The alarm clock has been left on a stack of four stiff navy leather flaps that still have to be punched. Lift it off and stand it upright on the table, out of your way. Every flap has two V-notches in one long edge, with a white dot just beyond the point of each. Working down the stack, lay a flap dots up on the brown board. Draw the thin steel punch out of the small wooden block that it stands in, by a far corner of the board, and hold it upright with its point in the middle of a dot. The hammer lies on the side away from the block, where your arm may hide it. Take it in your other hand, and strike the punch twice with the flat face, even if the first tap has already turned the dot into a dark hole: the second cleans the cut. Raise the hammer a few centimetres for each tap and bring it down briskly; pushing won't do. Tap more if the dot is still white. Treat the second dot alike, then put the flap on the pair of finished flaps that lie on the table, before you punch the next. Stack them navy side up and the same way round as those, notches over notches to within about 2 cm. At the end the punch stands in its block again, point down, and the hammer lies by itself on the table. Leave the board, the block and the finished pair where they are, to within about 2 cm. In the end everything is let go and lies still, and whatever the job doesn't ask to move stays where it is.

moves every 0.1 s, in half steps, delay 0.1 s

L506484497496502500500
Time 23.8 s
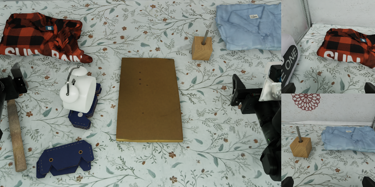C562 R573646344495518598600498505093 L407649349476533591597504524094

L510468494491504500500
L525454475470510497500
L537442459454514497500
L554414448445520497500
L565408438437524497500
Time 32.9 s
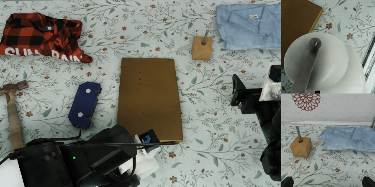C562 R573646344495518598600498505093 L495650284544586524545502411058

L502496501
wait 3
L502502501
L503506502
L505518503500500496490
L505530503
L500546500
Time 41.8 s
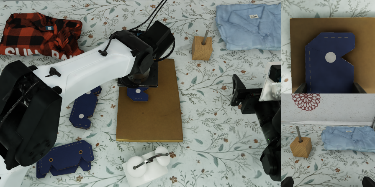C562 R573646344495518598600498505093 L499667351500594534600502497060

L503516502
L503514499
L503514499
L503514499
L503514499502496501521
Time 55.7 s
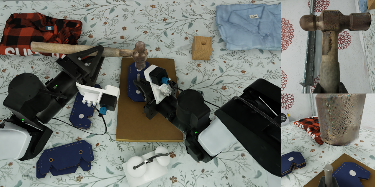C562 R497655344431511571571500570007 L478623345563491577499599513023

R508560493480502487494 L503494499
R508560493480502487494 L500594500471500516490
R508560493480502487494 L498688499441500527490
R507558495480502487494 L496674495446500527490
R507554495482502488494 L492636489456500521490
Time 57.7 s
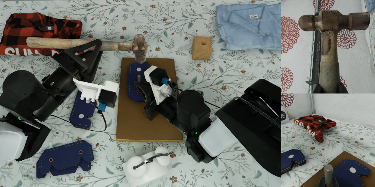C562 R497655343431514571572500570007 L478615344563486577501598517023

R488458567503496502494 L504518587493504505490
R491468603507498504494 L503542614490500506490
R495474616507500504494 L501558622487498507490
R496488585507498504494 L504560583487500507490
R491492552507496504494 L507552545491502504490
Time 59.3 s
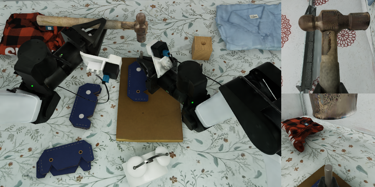C562 R499655363432513572573500569007 L478621364563489577499599515023

R495490502
R496490503
R497492501
R499492502
R499494502
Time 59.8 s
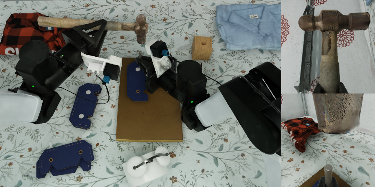C562 R498655363431513571572500570007 L479622364563490577498599514023

R499494502
R499494502
R502494501
R502496501
R502496501
R502496501
R502496501
R502496501
R500496500
R500496500
R500496500
R497492501 L496500500
R494488503 L493500501
R493490501 L493500501
R493494501 L493500501
R497496501 L494500499
R499496502 L494500499
R501498503 L496498500
R501496503 L497496501
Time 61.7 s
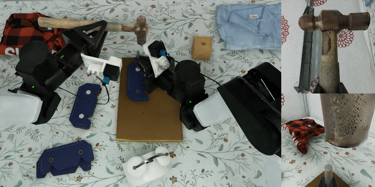C562 R496654362430512571571500570007 L479623364563490577498599514023

R501498503 L497496501
R501496503 L497496501
R501496503 L497496501
L497496501
L497496501
L497496501
L497496501
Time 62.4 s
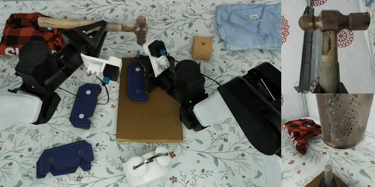C562 R497654363431512571572500570007 L478623364563490577498599514023

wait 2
R500496500
R500494500
R500494500
R500494500
R500496500
R500496500
R500496500
R500496500
hold
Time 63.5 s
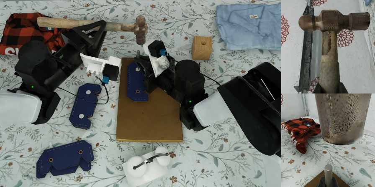C562 R497654363431513571572500570007 L478623364563490577498599514023

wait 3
R499534497490500494494 L499496502
R501570494477502487494 L495494504
R501568494479500488494 L495496504
R500558496483500490494 L498496503
R504558493483500490494 L499588502473500508490
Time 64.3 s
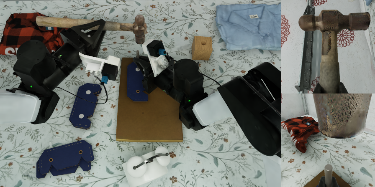C562 R496655363431515571572501570007 L478622364563490577498599514023

R504558493483500490494 L498680499445502517490
R505554491484500491494 L497666494450502516490
R504552493486500492494 L494638490456500512490
R504548493486500492494 L499500493498500499490
R504544493488500493494 L505394498531500490490
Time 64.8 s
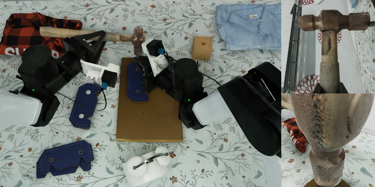C562 R496655363431515571572501570007 L477632364563500577496600504023

R504540493488500493494 L505382496535500490490
R504538493490500494494 L503382495535502490490
R504536493490500494494 L504534500492502502490
R503532495491500495494 L503692506445502520490
R503528495491500495494 L503702504440500521490
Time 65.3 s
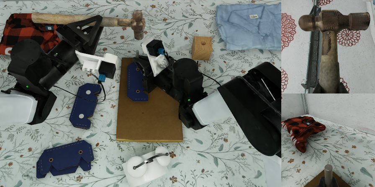C562 R496655363431515571572501570007 L477619363564487576500598517023

R503526495493500496494 L497672496446500518490
R502510497497500501494 L499524497491500504490
R501496498503500504494 L505414507526498494490
R499476497504500505494 L500396504529500493490
R499454497506500506494 L496386500527500492490
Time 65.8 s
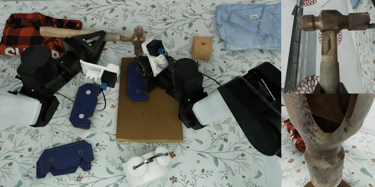C562 R496655363431515571572501570007 L477630363564498577497600506023

R502434497508500507494 L481390496520500493490
R505418496508502507494 L467408498511498497490
R543432492508510507494 L443452496486482481490
R581458490505516503494 L426496493461468462490
R614490488502524501494 L417542484443458450490
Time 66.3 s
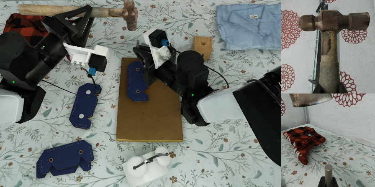C562 R497643362431509572572499569007 L471608361561483578504598519023

R630496492502528501494 L411578478431452443490
R630488492505528503494 L411594478426448443490
R625478489507526504494 L412594474426448443490
R612474489509524505494 L416590467428448444490
R603476488509522505494 L421590461428450444490
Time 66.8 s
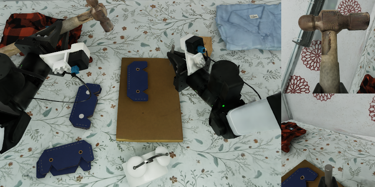C562 R522644360445513582583500556007 L455615353533497594535593491023

R574496491503516502494 L426590456428450444490
R554512493500510500494 L427592455428450444490
R528512495 L427592450430452445490
R515506494 L428588448430452445490
R507502495 L427574450434452445490
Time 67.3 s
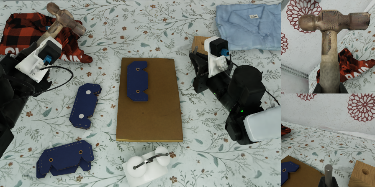C562 R534645359453513587588500547007 L442623343510524597569569476023

R505502496 L425556454441450446490
R505502496 L429558463443450446490
R505502496 L438570468443452446490
R505504496 L447606468441454446490
R502504497 L458634465439458445490
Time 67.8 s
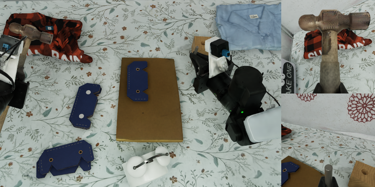C562 R534644359453512588588500547007 L427631336494552585593534486023

R501506498 L462662465438462452490
R500508500 L464672466438464454490
R500508500 L478648474454476467490
R500508500 L490622481468486480490
R500504500 L504588489484498489490
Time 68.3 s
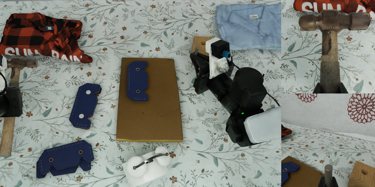C562 R535644359453511588588500547007 L418656331492577563600505507023

L507568499491502495490
R500504500 L507558499494504499490
L504556493491504500490
L503546490490504501490
L503536490490504501490
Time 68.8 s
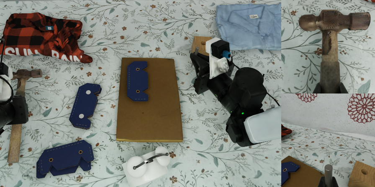C562 R535644359453511587588500547007 L419665330494579561600501508023

L503530490490504501490
L501530489487504502490
L502532488487504502490
L503534486486504501490
L502530488487504502490
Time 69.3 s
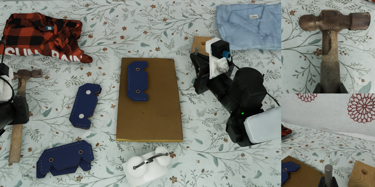C562 R535644359453511587588500547007 L419666330495579561600501508023

L501520489492504502490
L502510492495504502490
L501506494
L501506494
L501506494
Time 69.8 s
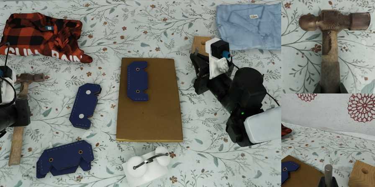C562 R535645359453512587588500547007 L419668330495581559600501507023

L501506494
L500504496
L500504496
L499502497
hold
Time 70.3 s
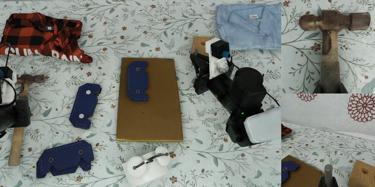C562 R535645359453512587588500547007 L419669329495581558600502506023

hold
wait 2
L499502502
L500504504503498499490
L500512504
L499516506
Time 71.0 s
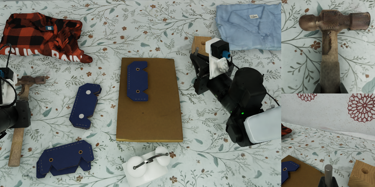C562 R535645359453512587588500547007 L419670328495582557600502506023

L499514506
L500508509506498501490
L500506504
L498506503
L499506502502500501526
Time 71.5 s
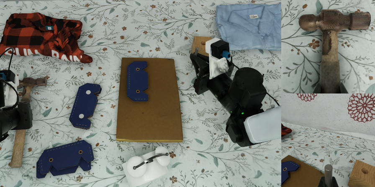C562 R535645359453512587588500547007 L419672329496582557600501506023

L499506502502500501526
L501506498500500500522
L500518484491500500500
L500524475486500501500
L499526472486498501500
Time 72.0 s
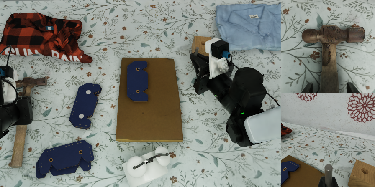C562 R535645359453512587588500547007 L419669332496577563600501506047

L499504477488498500500
L500482484493500501500
L500456475491500500500
L501432473491500500500
L508408482494498499500
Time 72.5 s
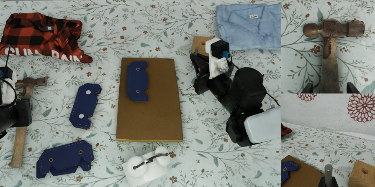C562 R535645359453512587588500547007 L419667330495579561600501506047

L515404485496496500500
L553444495485492498508
L588486503476486498508
L622516511470488497511
L631528516469488499508
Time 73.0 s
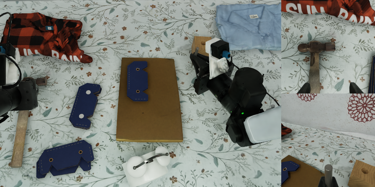C562 R535645359453512587588500547007 L431651334498580560600500503055

L631518520474488502511
L631508525478488502508
L628508525477488503511
L627510523476490505507
L624514519475490509511
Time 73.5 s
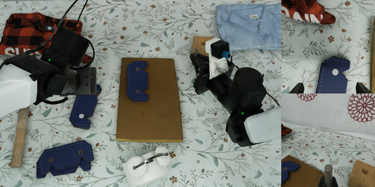C562 R535645359453512587588500547006 L463653342501588548600499500072

L620516514474492510508
L624514523479494509511
L628510530483496506507
L589524517485494506506
L548538499486494508500
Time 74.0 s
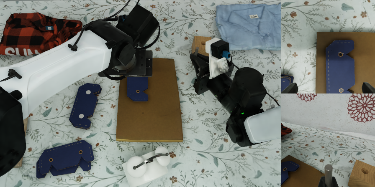C562 R535645359453512587588500547006 L495653353504591542600497497088

L501560482484494512500
L489568483487494511500
L485570485491494509500
L485572485491494509500
L486566488493496508500
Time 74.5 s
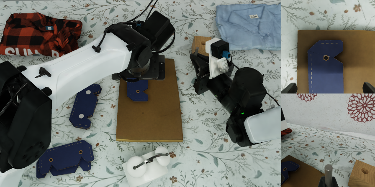C562 R535645359453512587588500547006 L500660353502592538600499497089

L487556490493496508500
L487540490494496506500
L490528492496496507500
L489524491494496506500
L487524490494496506500
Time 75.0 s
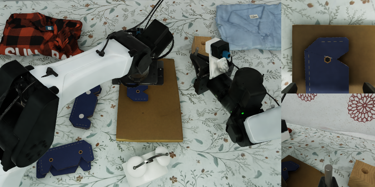C562 R535645359453512587588500547006 L500665352502593537600499497089

L488524489494496506500
L488526489493496508500
L487524490494496506500
L489518491496496507500
L490506492497498505500
L493498496
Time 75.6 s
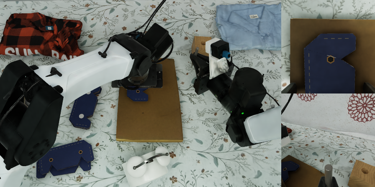C562 R535645359453512587588500547006 L499669351500594535600501499089

L495498497
L497498498
L497498498
L496498500
L497498498
hold
L498496499502500501460
L497496501502500501460
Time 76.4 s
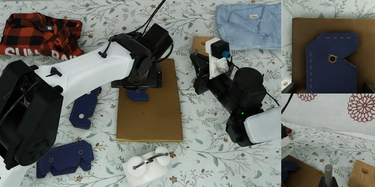C562 R535645359453512587588500547006 L498669351499594535600502499081

L497496501500500500468
L500496500500500500481
L501496498500500500480
L503496499500500500480
L503476504502500497490
L505458507505500496490
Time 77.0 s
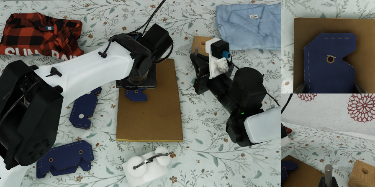C562 R535645359453512587588500547006 L498669351498594535600502500060

L509426509506500494490
L514396512510502490490
L501398489514528487490
L485412462516554488490
L453436416512582491490
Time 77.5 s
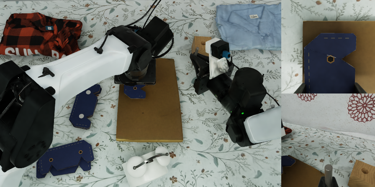C562 R535645359453512587588500547006 L496662348497594534600505495061

L444448403510600490490
L440460398511606485490
L444464400511608484490
L448466400513610480490
L450468397513612480490
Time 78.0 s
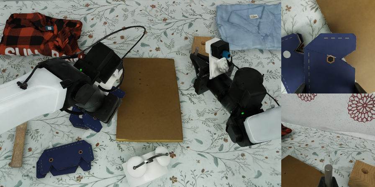C562 R535645359453512587588500547006 L474659323512596526584505446061

L444472391512610482490
L437478383509610484490
L440486393508592486490
L444490407508576486490
L477512446505554487490
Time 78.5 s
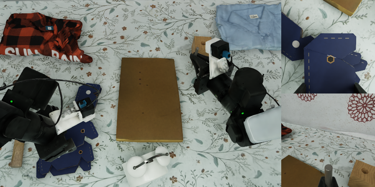C562 R535645359453512587588500547006 L455657301526595516544503410061

L504530477503538486490
L522542494502526485490
L527542501503516483490
L527528508507510483490
L527516513507508483490
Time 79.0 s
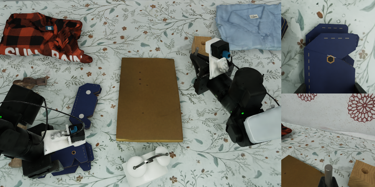C562 R535645359453512587588500547006 L449666293527596507529499404061

L528502516508506482490
L528496516507506483490
L527492513507506483490
L525492512507506483490
L525490509507506483490
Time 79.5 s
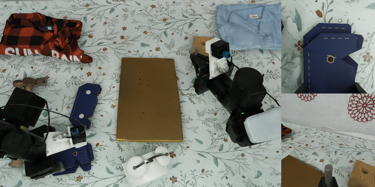C562 R535645359453512587588500547006 L450669294528596508528500404061

L525492509504506484490
L521490507503504486490
L517492507504502489490
L511494504502502492490
L505496503
